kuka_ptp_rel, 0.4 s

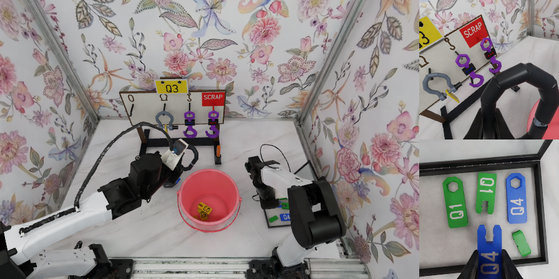R joints 14 92 51 -56 23 105, 233 -312 50, -2 -42 -91, -100 0 2, 25. L joints -51 69 53 -3 -23 13, 297 41 292, 86 -42 -29, -51 -79 -35, 14. Camera -130 -55 880, 64 0 -77, 0 -100 1

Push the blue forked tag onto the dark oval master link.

R: PTP_REL {A1 -0.14, A2 -0.07, A3 0.04, A4 0.10, A5 -0.02, A6 -0.15}
R: GRIP(0.0)
L: GRIP(0.0)
